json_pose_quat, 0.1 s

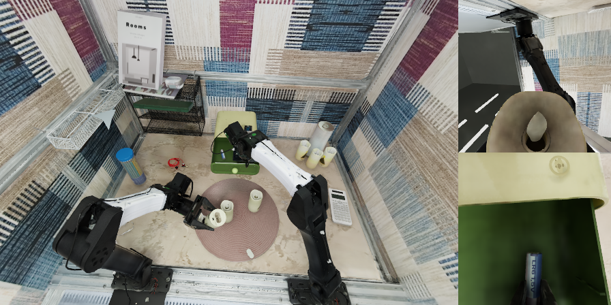R 453 -48 177, 56 -13 -82, -10 -99 9, 14. L 162 65 163, -33 -94 -7, 93 -33 13, 52. Camera -99 6 817, 66 3 -75, 7 -100 1
{"right": {"position": [0.453, -0.048, 0.177], "rotation": [0.059, 0.953, -0.033, 0.295], "gripper": 0.014}, "left": {"position": [0.162, 0.065, 0.163], "rotation": [0.431, 0.623, 0.384, -0.527], "gripper": 0.052}}

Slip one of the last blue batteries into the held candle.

{"right": {"position": [0.449, -0.051, 0.205], "rotation": [0.057, 0.949, -0.029, 0.307], "gripper": 0.000}, "left": {"gripper": 0.011}}
